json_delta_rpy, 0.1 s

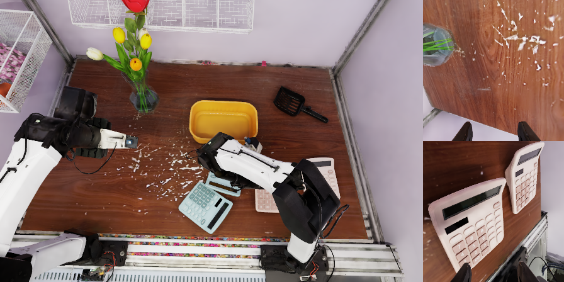R 209 -203 103, 4 -71 -70, -20 -69 69, 45. L 293 263 190, 39 0 -92, -91 10 -39, 44. Camera -19 -35 840, 44 -1 -90, 2 -100 2

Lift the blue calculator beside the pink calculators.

{"right": {"position": {"x": -6.6, "y": 4.2, "z": -0.8}, "rotation": {"roll": -1.3, "pitch": 0.5, "yaw": 3.8}, "grip": 0.50}, "left": {"grip": 0.50}}
